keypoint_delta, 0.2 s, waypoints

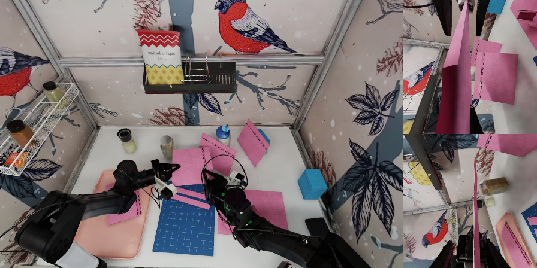R 1 662 393, -52 11 85, -3 99 -15, 41. L -106 680 443, 90 7 43, 0 99 -15, 3. Camera 875, -1 74 67, 100 2 0

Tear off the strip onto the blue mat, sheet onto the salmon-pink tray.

R539512518448492458451501457 L500500500500496501500504499
